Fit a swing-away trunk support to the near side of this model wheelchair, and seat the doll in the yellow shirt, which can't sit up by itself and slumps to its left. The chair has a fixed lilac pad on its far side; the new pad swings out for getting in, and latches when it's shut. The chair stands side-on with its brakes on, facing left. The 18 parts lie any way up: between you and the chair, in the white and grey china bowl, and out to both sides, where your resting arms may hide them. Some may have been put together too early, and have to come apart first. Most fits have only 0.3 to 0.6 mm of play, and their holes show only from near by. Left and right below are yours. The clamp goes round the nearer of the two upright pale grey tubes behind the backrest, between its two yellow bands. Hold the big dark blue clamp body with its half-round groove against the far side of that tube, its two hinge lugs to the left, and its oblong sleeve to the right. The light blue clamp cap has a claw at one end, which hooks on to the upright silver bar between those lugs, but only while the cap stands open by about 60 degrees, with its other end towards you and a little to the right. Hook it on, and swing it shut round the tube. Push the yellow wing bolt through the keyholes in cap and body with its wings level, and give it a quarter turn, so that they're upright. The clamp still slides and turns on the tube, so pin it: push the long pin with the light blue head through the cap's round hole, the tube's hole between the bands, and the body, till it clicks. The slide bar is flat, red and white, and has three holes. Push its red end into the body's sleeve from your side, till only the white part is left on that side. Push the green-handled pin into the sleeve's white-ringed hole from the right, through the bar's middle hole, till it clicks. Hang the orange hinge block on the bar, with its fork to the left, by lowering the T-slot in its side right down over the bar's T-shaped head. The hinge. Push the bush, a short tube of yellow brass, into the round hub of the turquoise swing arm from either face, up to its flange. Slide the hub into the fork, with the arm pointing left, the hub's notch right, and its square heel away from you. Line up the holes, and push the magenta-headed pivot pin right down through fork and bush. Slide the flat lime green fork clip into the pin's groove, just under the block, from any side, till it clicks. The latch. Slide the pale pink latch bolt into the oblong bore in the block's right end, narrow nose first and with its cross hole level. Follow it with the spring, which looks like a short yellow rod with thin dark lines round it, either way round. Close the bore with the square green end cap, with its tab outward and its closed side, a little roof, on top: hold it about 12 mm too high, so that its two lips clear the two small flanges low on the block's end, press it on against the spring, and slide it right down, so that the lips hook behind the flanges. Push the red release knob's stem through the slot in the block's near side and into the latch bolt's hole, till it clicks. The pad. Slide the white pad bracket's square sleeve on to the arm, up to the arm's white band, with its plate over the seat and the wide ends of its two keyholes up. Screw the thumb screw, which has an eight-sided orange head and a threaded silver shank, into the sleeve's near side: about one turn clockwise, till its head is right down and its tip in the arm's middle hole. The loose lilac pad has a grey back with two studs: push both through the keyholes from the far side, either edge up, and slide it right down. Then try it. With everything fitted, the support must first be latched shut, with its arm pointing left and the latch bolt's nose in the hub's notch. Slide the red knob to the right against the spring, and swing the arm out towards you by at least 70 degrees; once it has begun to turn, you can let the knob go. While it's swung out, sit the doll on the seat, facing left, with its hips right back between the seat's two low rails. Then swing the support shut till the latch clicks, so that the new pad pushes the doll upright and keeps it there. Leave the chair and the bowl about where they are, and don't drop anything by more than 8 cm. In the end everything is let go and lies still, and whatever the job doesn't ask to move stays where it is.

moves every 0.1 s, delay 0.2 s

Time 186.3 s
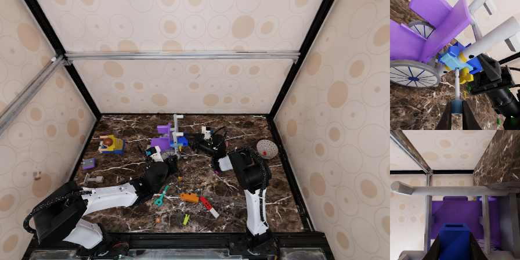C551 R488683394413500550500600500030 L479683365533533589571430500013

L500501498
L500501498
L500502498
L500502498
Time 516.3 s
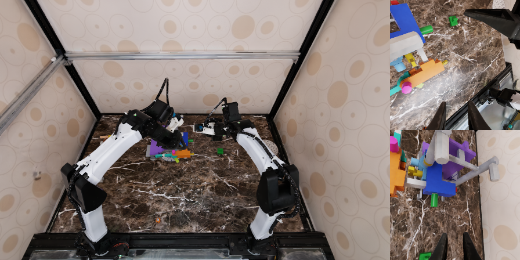C551 R511669393442571540499450587020 L490659361557581510579448466027

R541558498471519461500
R544556492472518459500
R546550485474515459500
R547545480476512459500
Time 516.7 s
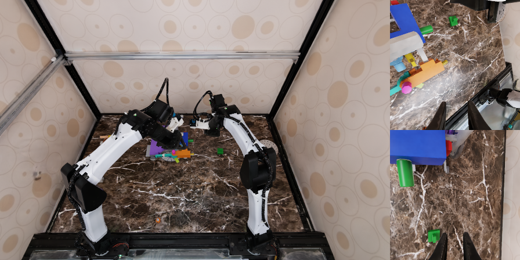C551 R518683401477593530504470595020 L490659361557581510579448466027

R547539475478509462500
R546534474479507464500
R541532474480504471500
R535531476482502478500
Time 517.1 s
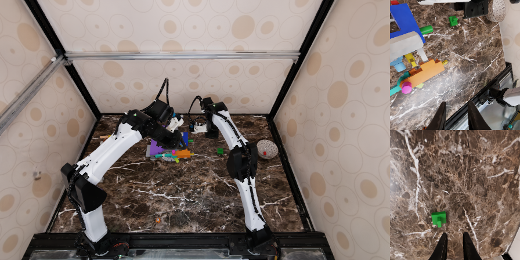C551 R526696402511598516507484598020 L490659361557581510579448466027

R528524477485501485500
R521515481489500490500
R516510483491500493500
R514507485492500495500
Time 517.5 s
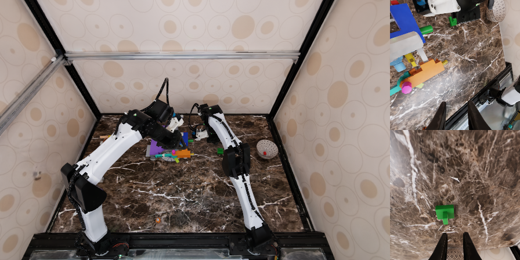C551 R532704399526596507507491599020 L490659361557581510579448466027

R512502489494500496500
R511500490495500497500
R510500490495500497500
R510500490495500497500
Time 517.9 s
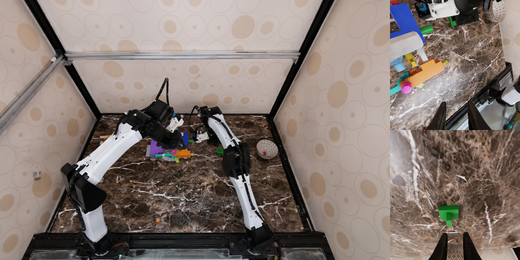C551 R533706398528596504507494600020 L490659361557581510579448466027

R508499490495500497500
R507498491496500498500
R506497493497500498500
R504498495
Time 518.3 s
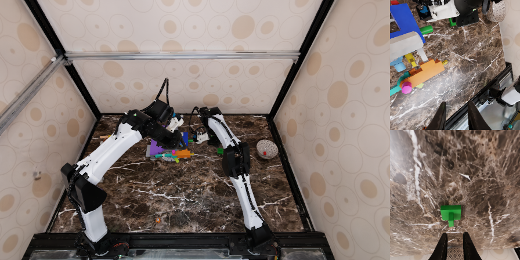C551 R533706397529596502507496600020 L490659361557581510579448466027

R502495498
R500496500
R499495501
R499495501
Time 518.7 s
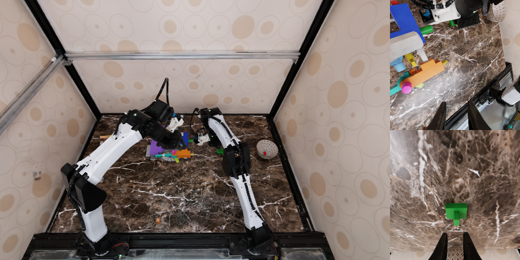C551 R535707395531595499507499600020 L490659361557581510579448466027

R499495502
R499495502
R499498501
hold
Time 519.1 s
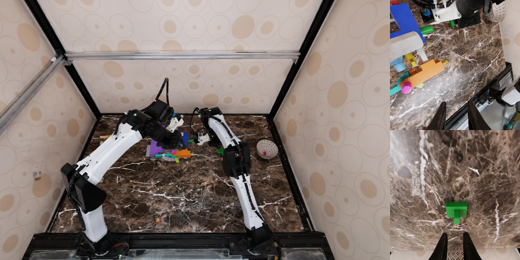C551 R535706395531595500507498600020 L490659361557581510579448466027

hold
hold
hold
hold
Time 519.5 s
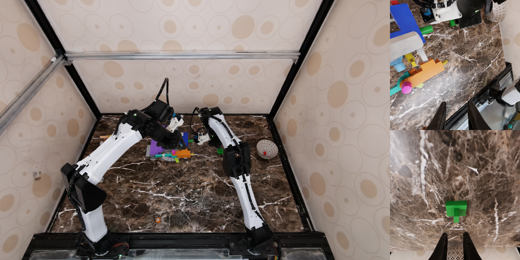C551 R535706395531595500507498600020 L490659361557581510579448466027

hold
R503509501499499503500
R506516501499499504500
R506517502499499504500
R504516506500499505500
R501515507501499506500
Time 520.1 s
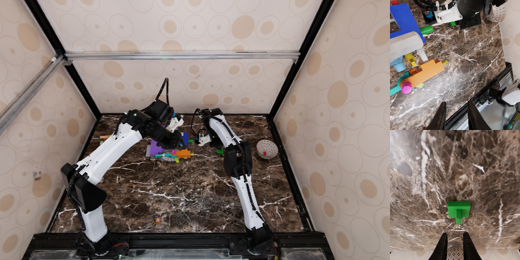C551 R538709394531595497507500600020 L490659361557581510579448466027

R500515504500499506500
R500513503500499505500
R499511504501499505500
R499510504501499505500
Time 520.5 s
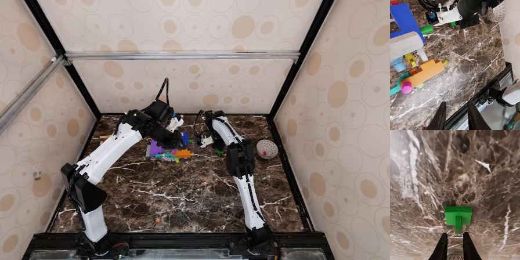C551 R539713395528596497507501600020 L490659361557581510579448466027

R499510503500499505500
R498510503500499505500
R498508502500499504500
R497506501500499503500
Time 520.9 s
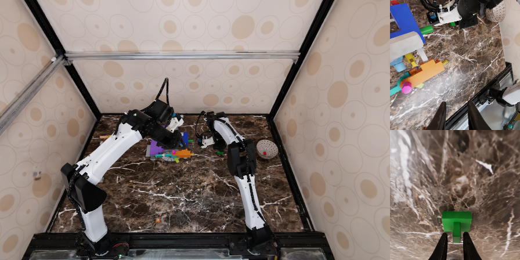C551 R540715395526597498506501600020 L490659361557581510579448466027

R497503502
R497502502
R497502501
R497502500
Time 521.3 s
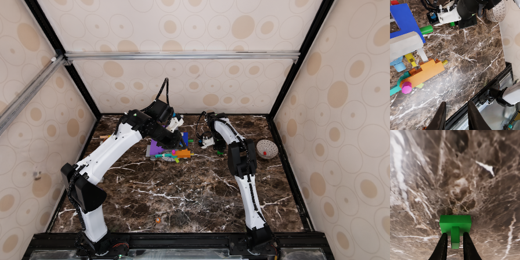C551 R540716396525597498506501600020 L490659361557581510579448466027

R498502500
hold
hold
hold
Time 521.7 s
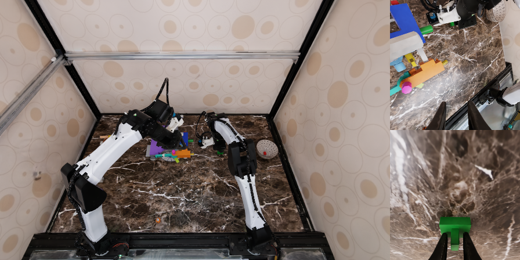C551 R539717396523597498505501600020 L490659361557581510579448466027

R500500500500500500495
R500500500500500500495
R500500500500500500490
R500500500500500500492
